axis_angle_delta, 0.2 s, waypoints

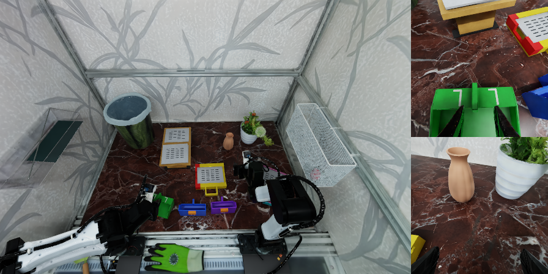R 376 -272 76, 90 7 -42, 12 -99 7, 91. L 168 167 96, 72 -25 -65, -30 -95 4, 34. Camera -116 -58 893, 64 -1 -77, -1 -100 0

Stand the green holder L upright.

left position: 0.0 0.6 -0.3; rotation: 0.85 -0.06 0.52 1.9; gripper: 3.4
